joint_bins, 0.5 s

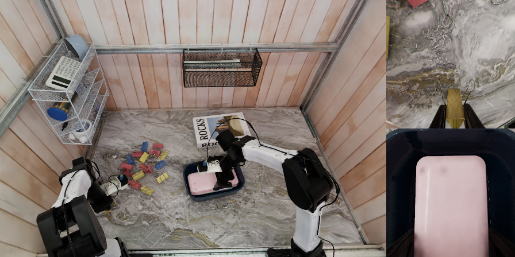R joints 32 113 78 -44 -27 -68, 301 -29 47, -11 49 -87, 98 20 -1, 88. L joints 27 82 49 -58 4 76, 198 392 49, 0 -7 -100, -76 -65 4, 20. Camera -118 60 886, 64 -1 -77, -3 -100 -1

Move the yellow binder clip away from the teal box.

124 122 154 93 127 128 255 128 127 131 123 128 129 102
